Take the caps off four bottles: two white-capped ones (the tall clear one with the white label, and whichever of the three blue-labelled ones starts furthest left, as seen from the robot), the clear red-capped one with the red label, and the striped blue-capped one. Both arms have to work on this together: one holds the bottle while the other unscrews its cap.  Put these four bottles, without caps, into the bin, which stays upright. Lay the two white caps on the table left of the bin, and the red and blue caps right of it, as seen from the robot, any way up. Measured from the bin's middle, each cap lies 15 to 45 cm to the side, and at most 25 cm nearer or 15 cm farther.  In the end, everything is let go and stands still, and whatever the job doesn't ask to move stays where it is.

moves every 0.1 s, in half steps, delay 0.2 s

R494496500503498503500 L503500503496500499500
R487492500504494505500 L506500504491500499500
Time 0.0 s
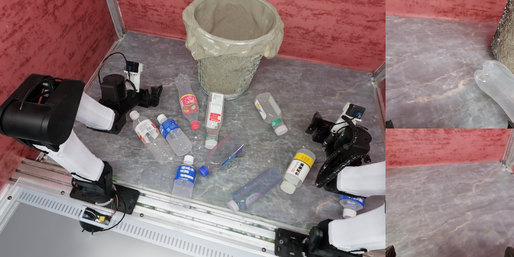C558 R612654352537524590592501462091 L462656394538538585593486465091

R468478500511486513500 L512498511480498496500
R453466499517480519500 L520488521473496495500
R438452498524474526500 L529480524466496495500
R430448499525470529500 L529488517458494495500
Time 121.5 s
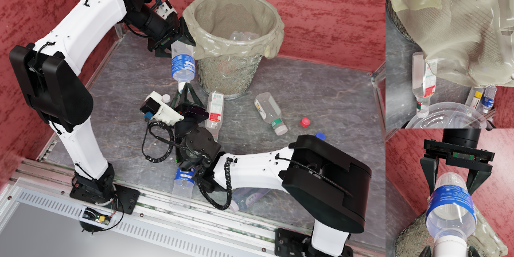C558 R498613351496480598560421486029 L497612383565575510576435495057

R514504472 L503492508
R514504478 L503492508
R513502483 L501492508
R515500488 L502492506
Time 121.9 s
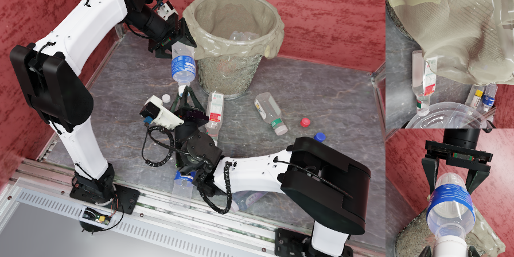C558 R498613348497480598560421486029 L497612382565575509576435495057

R513498489 L502492506
R513498489 L501494504
R514496491 L499494504
R512492492 L499496503
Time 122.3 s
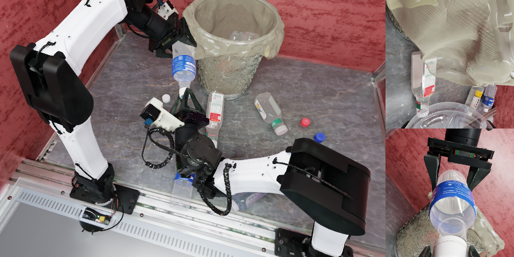C558 R499614348497481598559421486029 L497612383566575509575435494057

R508482493502500506490 L499498503
R504480494503500508490 L497500503
R501486496 L497500503
R497496499 L497500503
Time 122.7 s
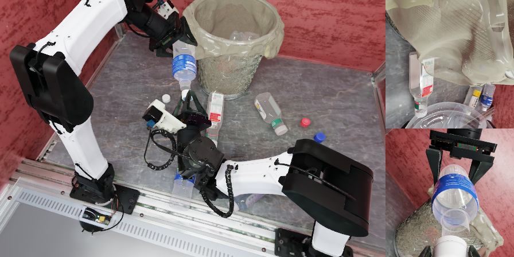C558 R500615347499481598559420486029 L498611383567574509575434494057

hold
hold
hold
hold
hold
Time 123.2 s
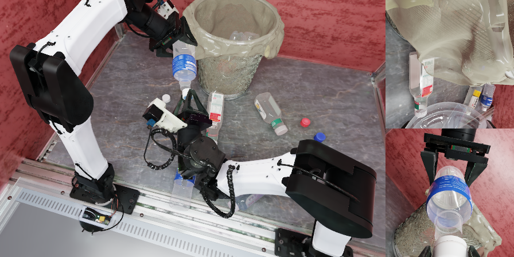C558 R501613347499481598560421485029 L498611383567574509575434494057

hold
hold
hold
hold
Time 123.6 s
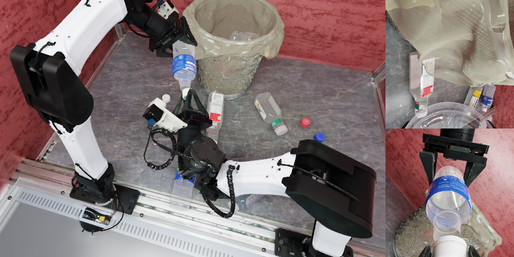C558 R501613347499481598560422485029 L498611383566574509575434494057

hold
hold
R495506504498498501490 L501492504504500499490
R493510509494498502490 L505484509506498498490
R486522522485498505490 L511464519515496495490
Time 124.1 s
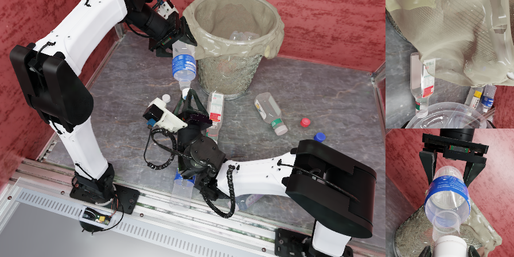C558 R501613347499481598561422485029 L497611383566575510575434494057

R482536534475498508490 L517448530521494495490
R481548543469498509490 L523438536527494493490
R484556546465498508490 L528434539529494492490
R489560548461498509490 L533442541527494493490
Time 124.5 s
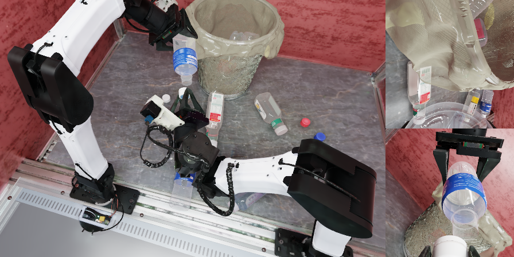C558 R498615348498486599565425491029 L498605386567572517574433491057

R488564546459498510490 L535448547525494493490
R489568542457498511490 L537452553527494493490
R490572539455500511490 L539452557527492493490
R490580539451500511490 L539450558529492492490
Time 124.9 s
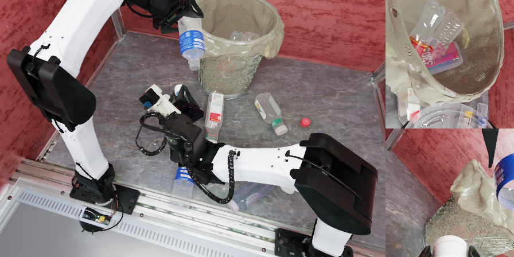C558 R494620355497501600572430503029 L502594392570565530571432482057

R490590539448502509490 L544442559533492491490
R494596538443502507490 L544442561535490490490
R497598533441502508490 L547442562537490489490
R499596528439504508490 L547444562537490491490
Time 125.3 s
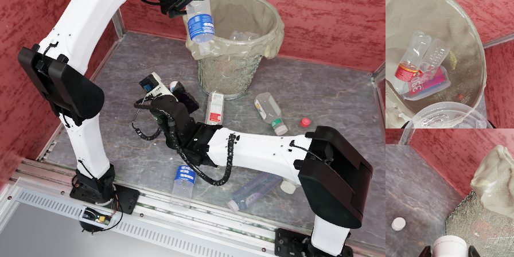C558 R490625361494520598579441516029 L508585399571557541569432475057

R500594525438504511490 L546446565539490491490
R501594521438506511490 L545456563539492495490
R501594516437506509490 L547464562539492497490
R504592511437508509490 L548480560539494503490
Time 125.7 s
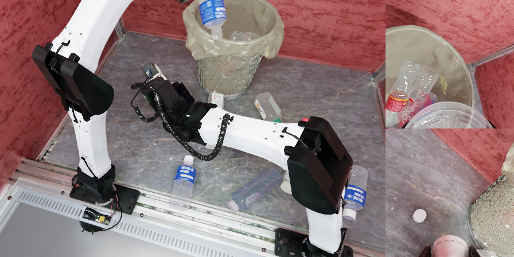C558 R487633367492542590585455529029 L514577407571547552568434466057

R505590507436508510490 L549496555541496507490
R504590501436508510490 L551516550539500516490
R503590497436508510490 L552530546539502522490
R503592490437508509490 L555556542536504530490
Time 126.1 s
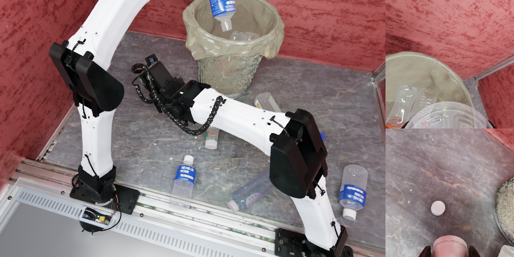C558 R483641371488563577590473536029 L521575414570539560569441459057

R504594486437508509490 L556572540535504534490
R506598481441508506490 L555582536532504538490
R507598478444508504490 L553588532532504538490
R507604478454506501490 L551586531530506538490
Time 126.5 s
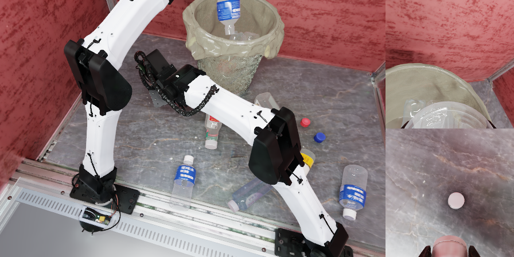C558 R479649373482578560593493537029 L528582418567539564574456449057

R508606480461504497490 L548586530529506536490
R511602488472504493490 L546580529529506534490
R511588496481502494490 L540576524528504533490
R516570499487502492490 L532562521524504526490
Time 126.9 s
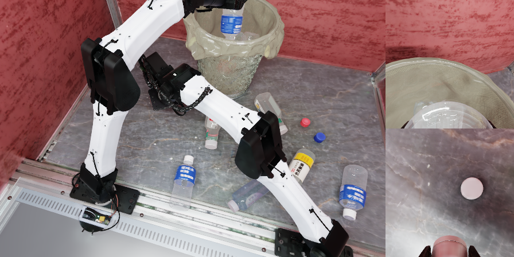C558 R476660371479586546594504534029 L534594421562543565578475442057

R518550502491502493490 L527554518520504523490
R517546507494502494490 L525546517519502519490
R516542505495500493490 L522544516517502518490
R515538506495500493490 L524546513514502516490
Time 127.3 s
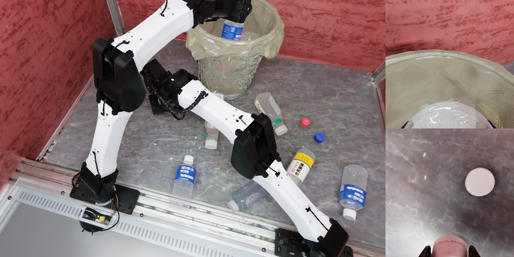C558 R476666371480589542594505534029 L538601422558545567578490439057

R518540504495500491490 L523544511511502513490
R518536504493500492490 L519544512509502514490
R518536504495500491490 L518542511508502512490
R520532504495500491490 L518542511508502512490
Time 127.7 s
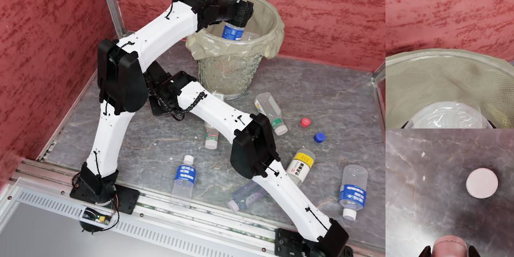C558 R475668371480588542594506534029 L540604423557545569578497438057

R523532500495500491490 L520538508510502511490
R522530501495500491490 L517534507507502508490
R523530500493500492490 L515532506506500506490
R522520501495500491490 L513530506504500505490
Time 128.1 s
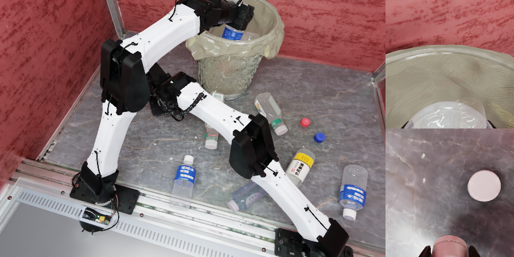C558 R475669372479588542594506534029 L541606424555546570578502437057

R522520501495500491490 L513528506504500505490
R519520500495500493490 L513526506504500505490
R514520497495500493490 L513524506504500505490
R511518494495500493521 L510524505503502503527
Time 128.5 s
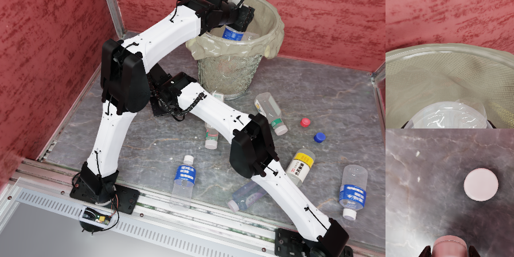C558 R476670372480589542594506533029 L541607424555545570578503437057

R506516494496498495521 L505518502501500504527
R503508497499498496516 L501508502501500502521
hold
R498494501 L500494500
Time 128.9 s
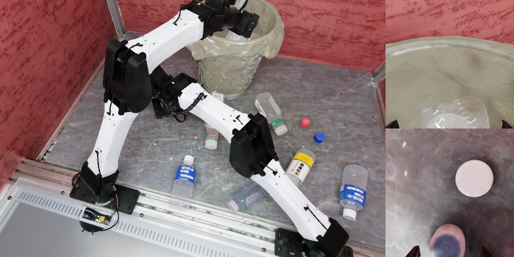C558 R478673372483590539594504533049 L543611425554546570577505437083

R498494501 L500496500
R499494503 L500496500
R499494503 L500496500
R499494503 L500496500
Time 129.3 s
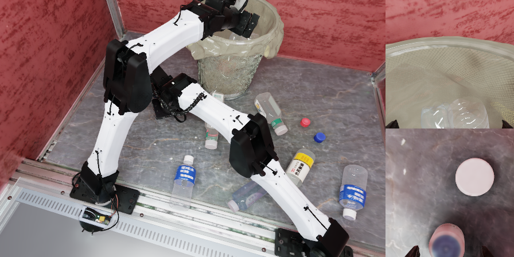C558 R478673371483590539594503533049 L543611425554546571577506437083

R499494503 L500496500
R499494503 L500496500
R499494503 L500496500
R499494503 L500496500
R499494503
R498496501
R499494503
R499496503
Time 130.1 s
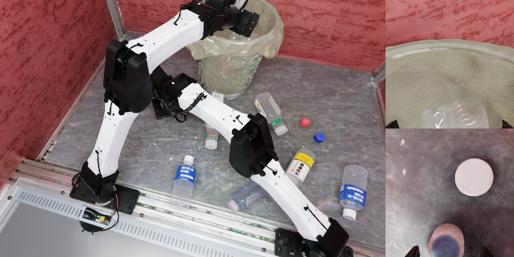C558 R478673372483590539594503533049 L543610425554545571577506437083

R499496503
R498496501
R498496501
R498496501
R498496501
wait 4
R502494499 L494492500
R502490499 L487484500
R506466492 L473464496501500497500
R511442483 L458444493
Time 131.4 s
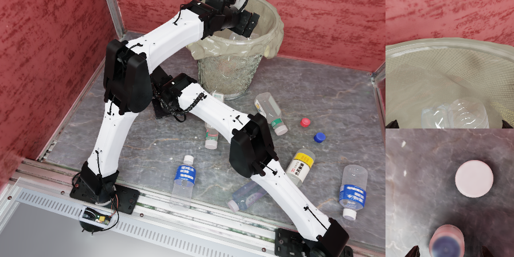C558 R478673372483590540594503533049 L543610425554546570577506437083

R516414478 L449428480501502496500
R519388474503502503500 L436406467
R514388480506500506500 L432392450504500494500
R508400487507500508500 L434394438505502496500
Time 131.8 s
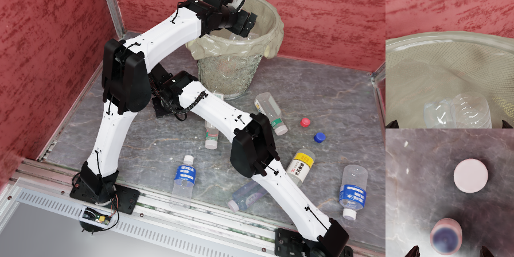C558 R479669371483590540594503533049 L540610424554548569577505437083

R504430492506498506500 L439416432
R501460497503498503500 L445440439
R501474497503498501500 L455466450
R498472501503498503540 L462474458499500503509
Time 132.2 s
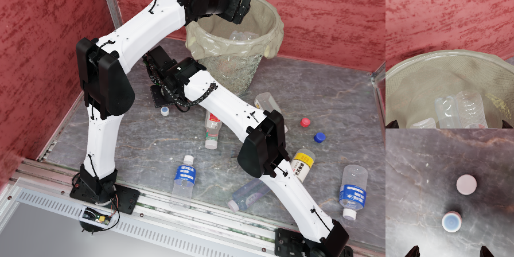C558 R479654371479587545594506533049 L531594417555544570577504437083

R500484500503498501540 L467478461499500503509
R499482503503498503523 L466478463501500502505
R499482503 L467472467
R497480503503498503500 L468470469
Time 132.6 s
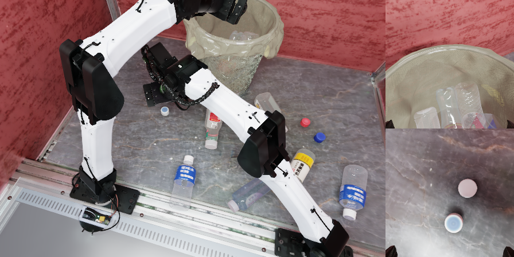C558 R478651371477586546594507534089 L527591412555546570577504437091

R495480504504498505500 L471470472
R498492501 L474476473
R497498499503498501500 L474480475
R497496499 L474482475
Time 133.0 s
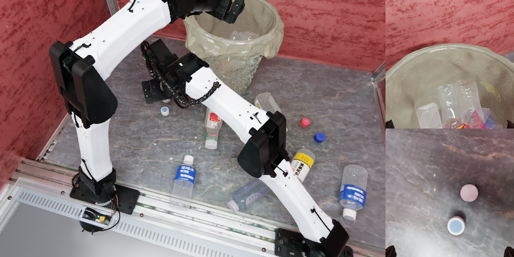C558 R478649372475584548594508534090 L525588409555545570577504437091

R498494501 L477484476
R499480503 L480484479
R497478503 L481484483
R496480501 L484488484
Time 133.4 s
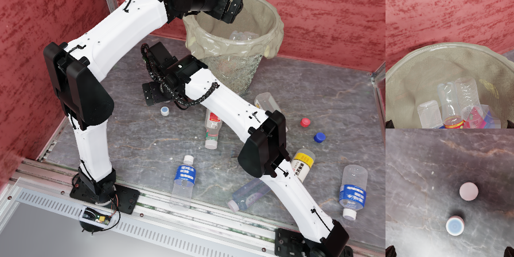C558 R478651372476585547594508534090 L524587408555546570577504437091

R496478501 L484488484
R498482501 L485488486
R498484501 L487484487
R499488498 L492486494
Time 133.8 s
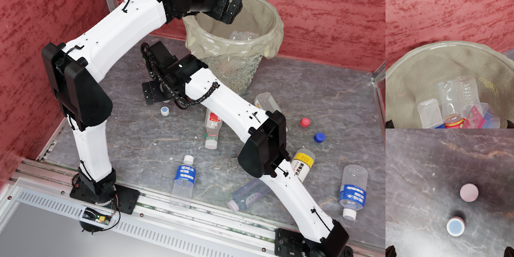C558 R478650372475584548594508534090 L523587407555546570577504437091

R500488500 L495496498
R500488500 L499506503
R500490500 L501510504
R499490498 L501506504
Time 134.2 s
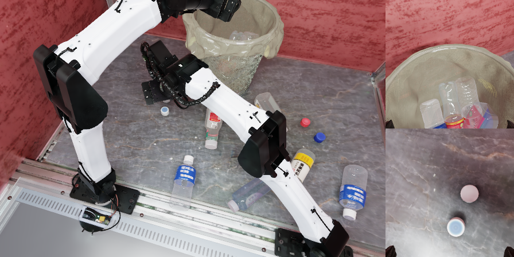C558 R477649372475584548594508535090 L521584405555544571577504437091

R500492500 L501504504
L501504504
R500506500 L501504502
R499510498 L503504501
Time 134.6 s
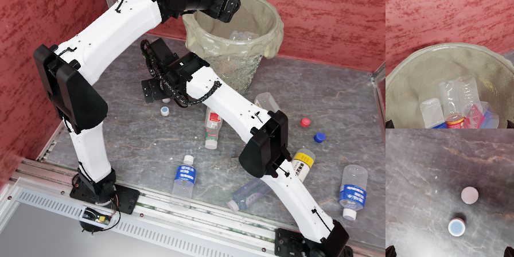C558 R477647372474583549593509535090 L521585405555545571577505437091

R499510498 L501504502
R500510500 L501504502
R500510500 L501504502
R500510500 L501504502
R499510498 L501504502
R499510498 L501504502
R500508500
R502508499
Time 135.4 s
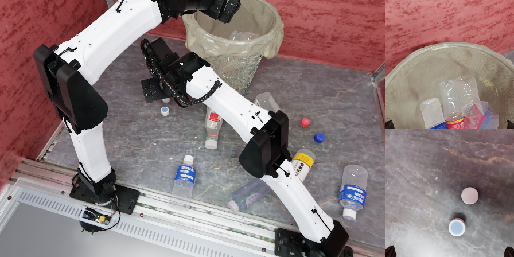C558 R477647373474583549593509535090 L521585405555545571577505437091

R500508500
R499508498
R500508500
R500508500
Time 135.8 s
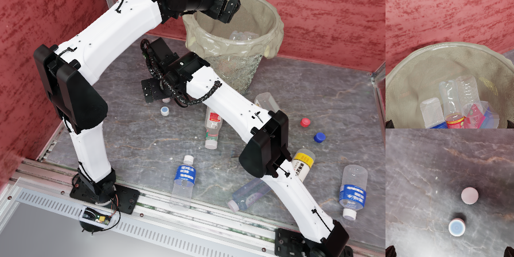C558 R477647373474583549593509535090 L521585405555545571577505437091

R500508500
R499508498
R500508500
R500506500
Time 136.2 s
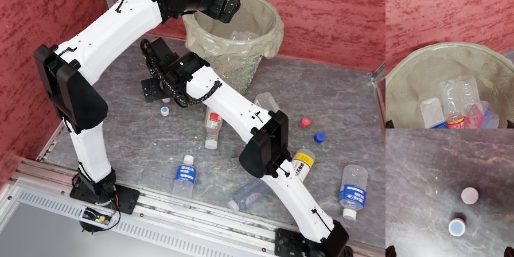C558 R477647373474583549593509535090 L521585405555545571577505437091

R500506500
R499506498
R500506500
R502506499
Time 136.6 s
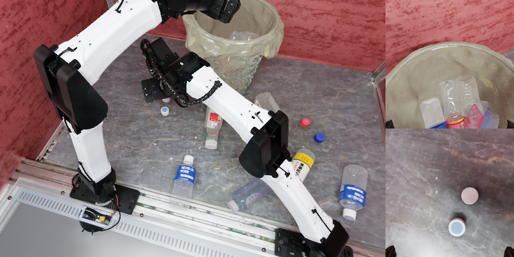C558 R477647373474583549593509535090 L521585405555545571577505437091

done
